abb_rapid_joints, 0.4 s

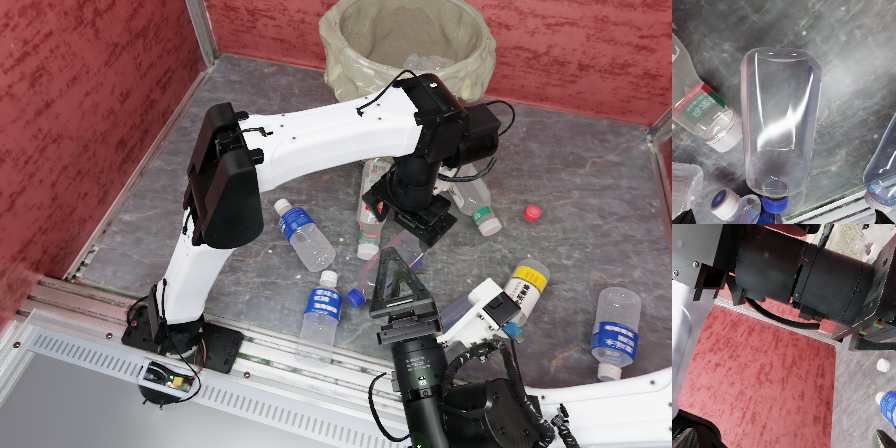R joints 106 77 25 78 80 46, 95 -20 265, 91 41 8, 20 -26 -95, 82. L joints -53 121 116 -86 4 -24, 228 -24 141, -7 -3 -100, -50 -87 6, 82. Camera -120 2 701, 51 13 -85, 25 -97 0
T_ROB_R: MoveAbsJ [105.9,76.7,25.2,77.8,80.1,46.1], vmax, fine, tool0;
T_ROB_R: g_MoveTo 82.5;
T_ROB_L: MoveAbsJ [-53.3,120.6,116.3,-86.0,4.1,-23.8], vmax, fine, tool0;
T_ROB_L: g_MoveTo 82.3;

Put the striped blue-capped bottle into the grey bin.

T_ROB_R: g_MoveTo 83.2;
T_ROB_L: MoveAbsJ [-54.1,134.3,125.5,-86.1,-0.2,-22.7], vmax, fine, tool0;
T_ROB_L: g_MoveTo 81.3;
